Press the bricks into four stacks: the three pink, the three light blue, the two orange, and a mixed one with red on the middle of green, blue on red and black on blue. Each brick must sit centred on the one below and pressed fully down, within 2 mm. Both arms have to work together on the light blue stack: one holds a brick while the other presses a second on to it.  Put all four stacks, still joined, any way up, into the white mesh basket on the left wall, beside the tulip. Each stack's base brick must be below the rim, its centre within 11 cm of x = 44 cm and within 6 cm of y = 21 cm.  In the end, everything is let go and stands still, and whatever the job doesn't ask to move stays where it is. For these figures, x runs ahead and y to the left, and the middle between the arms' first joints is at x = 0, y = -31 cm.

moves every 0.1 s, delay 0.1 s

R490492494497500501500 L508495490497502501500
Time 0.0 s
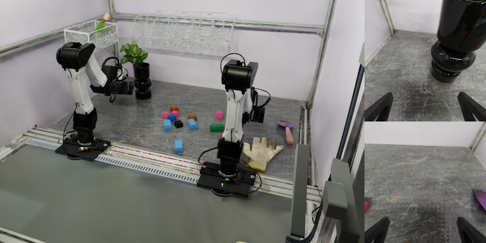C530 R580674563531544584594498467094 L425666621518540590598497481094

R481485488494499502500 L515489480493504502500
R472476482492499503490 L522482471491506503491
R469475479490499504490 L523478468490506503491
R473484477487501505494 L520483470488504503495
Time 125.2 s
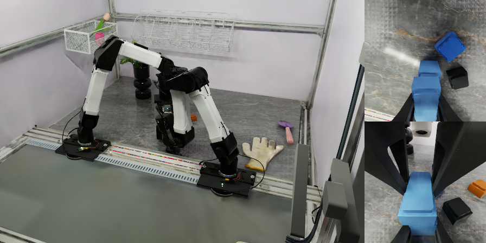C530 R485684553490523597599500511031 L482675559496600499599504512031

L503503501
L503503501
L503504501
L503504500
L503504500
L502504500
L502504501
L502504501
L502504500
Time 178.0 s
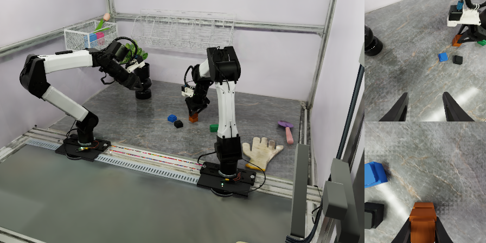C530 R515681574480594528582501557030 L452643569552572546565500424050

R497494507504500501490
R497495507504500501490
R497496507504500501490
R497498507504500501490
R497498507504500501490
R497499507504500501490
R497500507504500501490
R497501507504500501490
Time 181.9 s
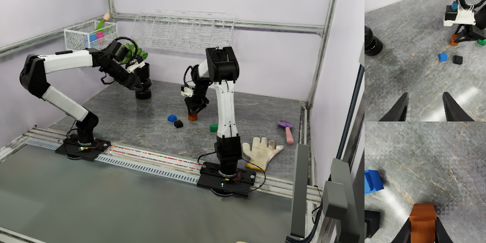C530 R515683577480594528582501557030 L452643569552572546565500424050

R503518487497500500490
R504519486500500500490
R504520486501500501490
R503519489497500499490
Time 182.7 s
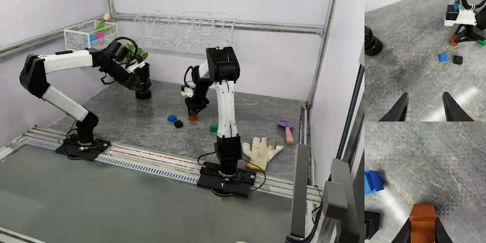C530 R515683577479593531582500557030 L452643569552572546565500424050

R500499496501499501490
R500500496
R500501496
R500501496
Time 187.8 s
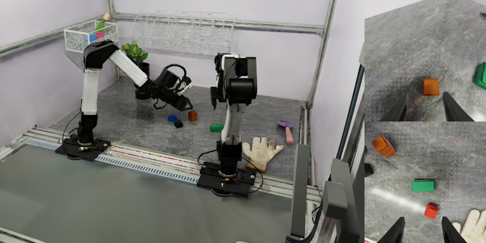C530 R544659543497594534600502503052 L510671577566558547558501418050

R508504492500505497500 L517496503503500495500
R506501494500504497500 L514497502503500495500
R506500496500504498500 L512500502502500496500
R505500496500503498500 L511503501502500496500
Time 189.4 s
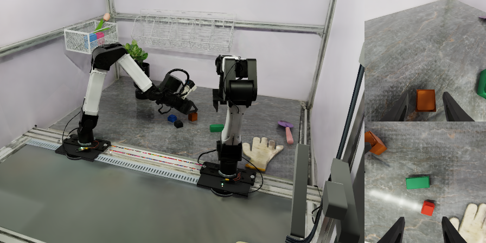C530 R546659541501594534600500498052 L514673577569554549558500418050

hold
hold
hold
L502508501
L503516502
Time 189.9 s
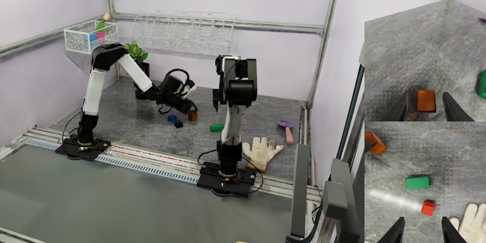C530 R546659541501594534600500498052 L514673578569553549558500419050

L503522502
L502521502
L501511502
L500503501
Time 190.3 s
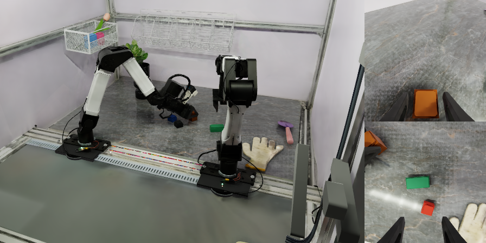C530 R546659541501594533600500498052 L515681578568555549558501419050

hold
hold
hold
L498502500
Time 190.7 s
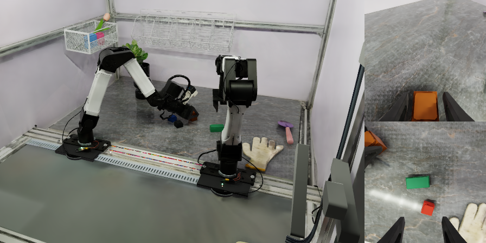C530 R546659541501594533600500498052 L516680578569553549558500419050

L498502500
hold
hold
hold
L500499500500501500464
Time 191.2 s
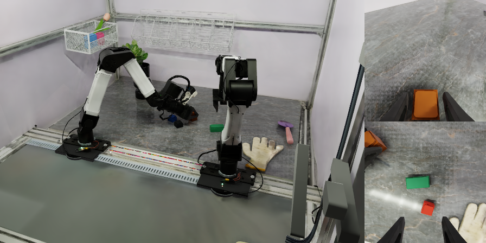C530 R546659541501594533600500498052 L515681578569554549558500419050

L500499500500501500464
L500499500500500500480
L501499499500500500486
L501499499500500500486
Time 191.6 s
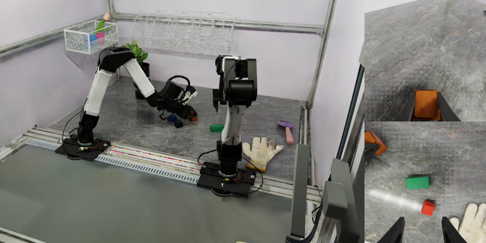C530 R546659541501594533600500498052 L515681578569554549558501419029

L500499500500500500486
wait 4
L500485500
L500471500
L497457501
L496444503501499498490
L495439505501498498490
R492502503500497500500 L486447507500496499490
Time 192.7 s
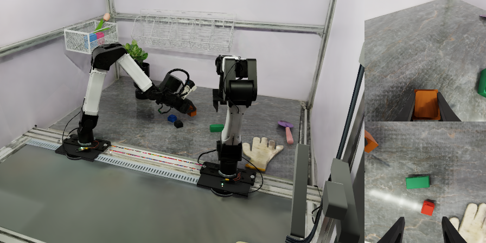C530 R546659541501594533600500498052 L514671577569554549558501418029

R485503505499495500500 L476457510499494501490
R479505508499494500500 L468464512499493502490
R481502508500495500500 L473473510499494501490
R478501513502494500500 L471475510499493501490
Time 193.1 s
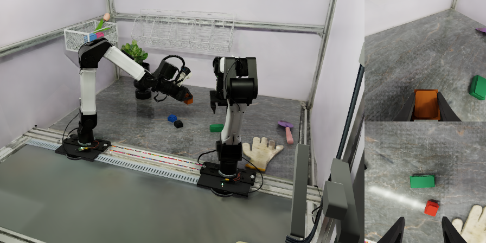C530 R542662541499595530600500503052 L508657580568553551560500420030

R474499517502493500500 L467477510499492501490
R467500520502491500500 L461475512499491502490
R473497519503493500500 L466479510499491501490
R472496520504493500500 L467478510499491501490
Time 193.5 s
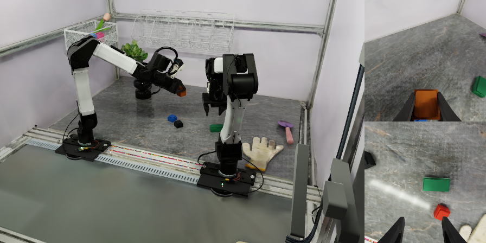C530 R534665543497597526599500511052 L500649583565552555565500424030

R469496522504492500500 L465480509498491502490
R462498524503490500500 L460478511498491502490
R469498521504493500500 L466478510499492501490
R469498520504493500500 L467476509499492501490
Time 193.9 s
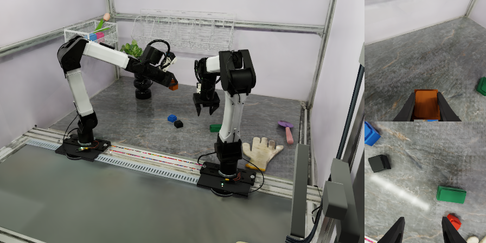C530 R525667547494597524598501521052 L490642586560553559570501428030

R467498521503492500500 L467475509499492501490
R461499524503490500500 L463470511499491501490
R468498521503492500500 L470469510500492499490
R470499518503492500500 L470466509501493498490
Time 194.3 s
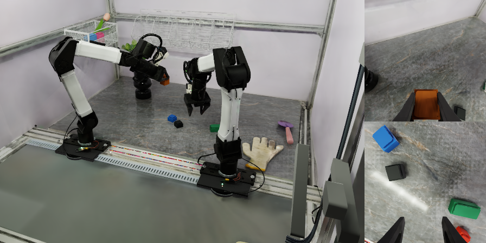C530 R515669551493597522595500530052 L480637589555555563575501434030

R469498517503491501500 L469468509500493499490
R463499519502490501500 L463467510500492500490
R469499516502491501500 L471469507500494499490
R474503514502492501500 L471469505500494499490
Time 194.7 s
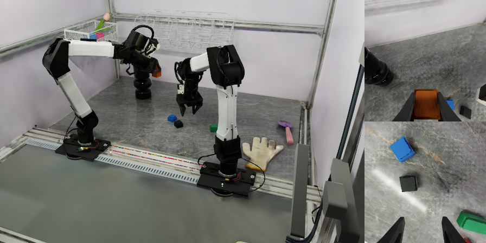C530 R507671555492597521593500537052 L471629593549555568580501440030

R478506511502493500500 L470470505499495500490
R476510511502493501500 L465468508499494500490
R478507511502493501500 L471471505500495499490
R483506510503495501500 L471471503501496499490
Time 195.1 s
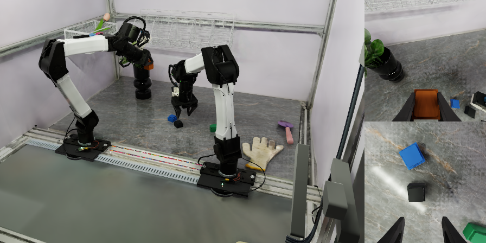C530 R503675557492598519591500542052 L461621596544555571585501447030

R486506509504496502500 L470471503500496500490
R487508508504496502500 L465467506500494500490
R489508506503496502500 L472470504501496500490
R492508502501497501500 L472471502500496500490
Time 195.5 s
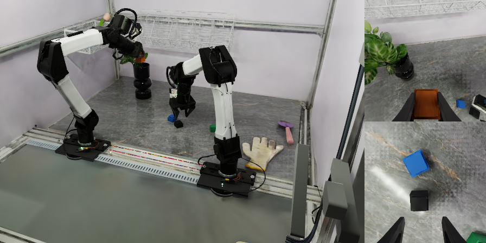C530 R501677559491597520590499543052 L452613599539555574588501453030

R493505501501497501500 L470473502499496500490
R493502501501497501500 L465468504500495500490
R493502500 L473474503500497500490
R493502499 L475477502499497501490
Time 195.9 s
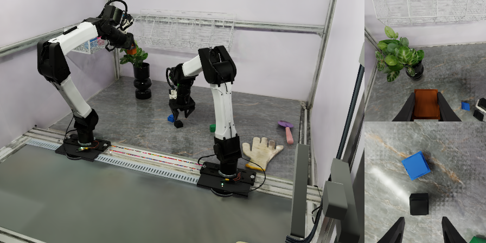C530 R500679559491597521590499544052 L442604602534554577591501459030

R493502499 L474478503498497501490
R494502499 L468474506498495501490
R496502499 L475479504499497501490
R498501500 L476480502498497501490
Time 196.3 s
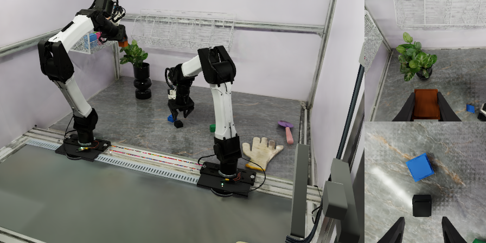C530 R499679559490597521589500545052 L432597605529554579594501466030

L475480503498498501490
L469474506498496500490
L476479503499497500490
L477480502498498500490
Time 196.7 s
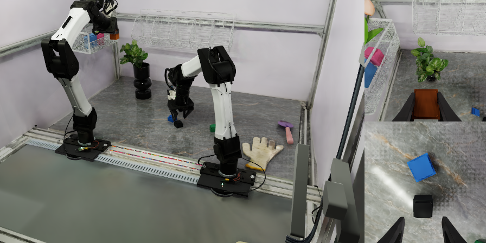C530 R499679559489597521589500546052 L421588609522553582596501473030

L478482501497498500490
L475480504498497500490
L480484502498498500490
L485489499498499500490
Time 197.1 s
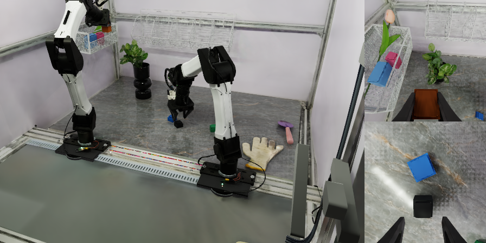C530 R499679559489597521589500546052 L414582611518554582597501477030

L488491499
L490492499498500500490
L493493499
L494494499499500500490
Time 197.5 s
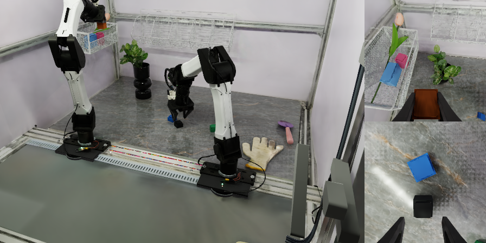C530 R499679559489597521589500546052 L409579612516555582598501480030

L495495499
L494493499499499499490
L494492500
L495494500
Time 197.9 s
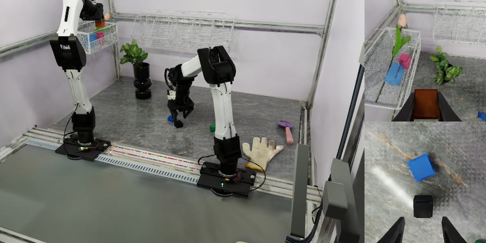C530 R499679559489597521589500546052 L407577612515555582598501481030

L497498498
L499500498
L500499498
L501498498
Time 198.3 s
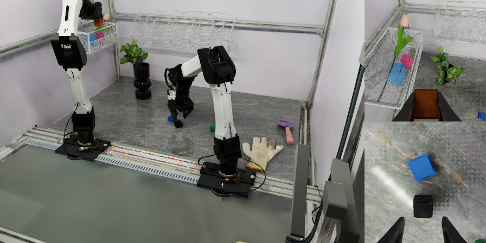C530 R499679559489597521589500546052 L406577612515556582598501481030

L501498499
L500497499
L500498499
hold
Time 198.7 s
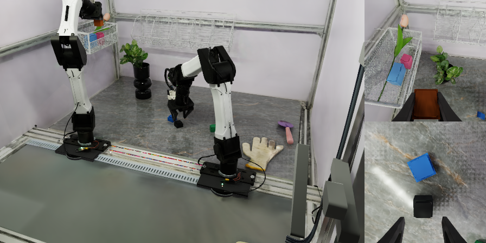C530 R499679559489597521589500546052 L406576612516556582598500481030

hold
hold
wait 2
R499509502 L492500509502498500490
R498518504 L485499518503496500490
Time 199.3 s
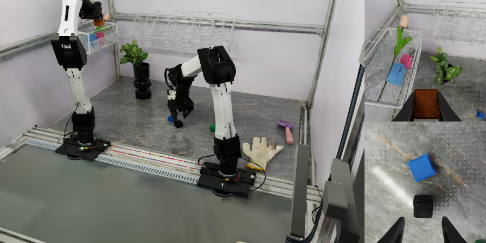C530 R498679559489597521589500546052 L406576612516555582598500481030

R498524504 L476499529505494500490
R499526503 L473500538506494500490
R501519500 L481499531506496500490
R501512499 L481497532507496500490
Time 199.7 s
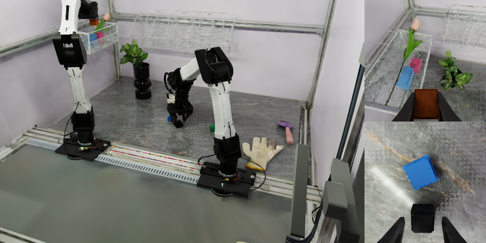C530 R498685561490597520589500546052 L398577619510554584599500488030

R501506500 L480495533508496500490
R501505499 L478494533509495500490
R502505498 L475499537507495500490
R502505497 L475502538506495500490
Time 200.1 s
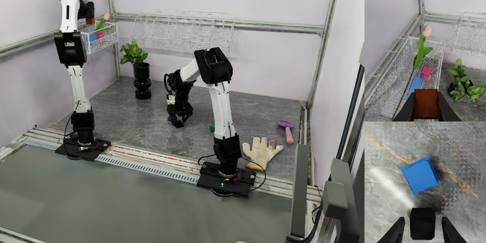C530 R498686561489597521589500546052 L392577627506550587600501493030

R502504497 L481501531505497499490
R501502498 L489510522501500500490
L496515513498503500490
L500520507498504501490
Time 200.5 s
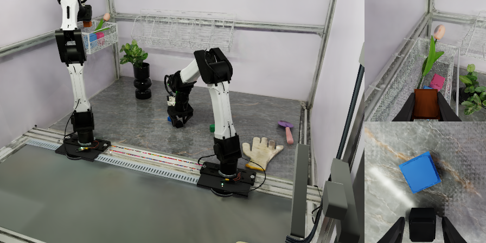C530 R498687560490597521589500546052 L386582635504551586600500496030

L500528507497503501490
R500500500500500500462 L501527505497502501490
R501500500500500500462 L502511502
R501500500500500500479 L502498498504501501490
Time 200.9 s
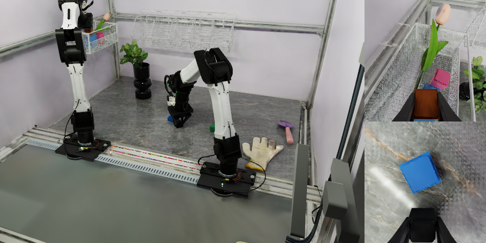C530 R498687560489597521589500546033 L385593638506556583600499493030

R501500500500500500484 L502497497
R501500500500500500484 L502498497
R501500500500500500484 L501498497
R500487500 L501498497
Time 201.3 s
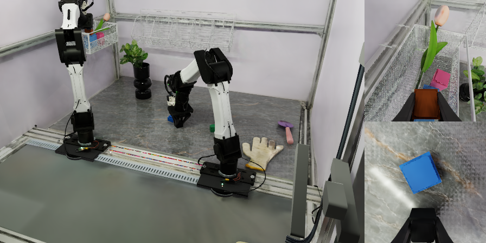C530 R498687560489597521589500546031 L385593638506555584600500493030

R499474501500499500490 L501498497
R495464508500492500490 L501498497
R489455517501486500490 L501498498
R490462516502486501490 L501498499
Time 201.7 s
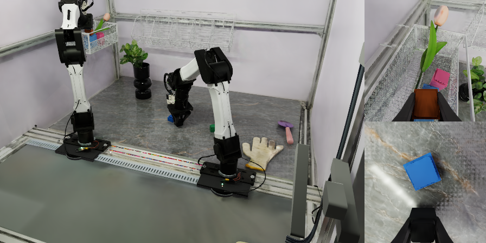C530 R497683561489597520587500549031 L386593638506554584600500492030

R490478514500483499490 L500498500
R493496510497481497490 L500498500
R494501509496484497490 L500498500
R494500511498484499490 L500498500
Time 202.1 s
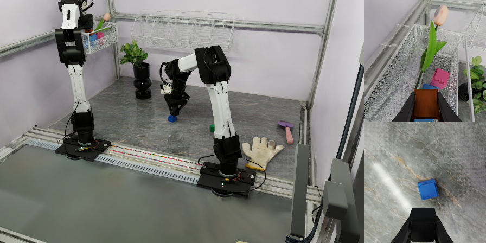C530 R493675568485597521579499562031 L386593637506554584600500492030

R495499510498485499490 L500498500
R494498512499486500490 L500498500
R494499511499488500490 L500498500
R496499507499490500490 L500498500
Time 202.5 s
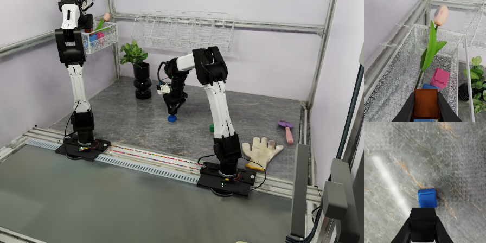C530 R490676572483597517568499573031 L386593637506554584600500492030

R497501506499492500490 L500498500
R498502506499494500490
R499504507499494500490
R500504507499495500490 L500498500
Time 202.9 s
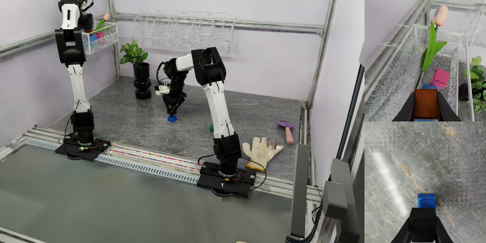C530 R490677573482597516564499577031 L386593637506554584600500492030

R500502505499497501490
R499499504
R499497503
R499497503
